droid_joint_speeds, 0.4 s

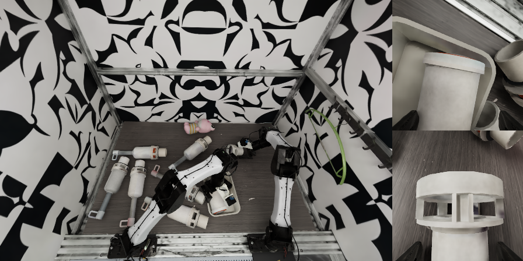R joints -9 144 118 -68 -49 -111, 480 -258 30, 6 75 -66, 98 8 18, 76. L joints -56 134 124 -90 18 98, 182 -66 94, -36 -1 -93, -44 89 16, 82. Camera -91 66 900, 65 -5 -76, -3 -100 4

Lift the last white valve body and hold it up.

[0.00, 0.00, 0.00, 0.00, 0.00, 0.00, 0.13, -0.01, 0.02, -0.10, 0.12, 0.00, -0.01, 0.06]
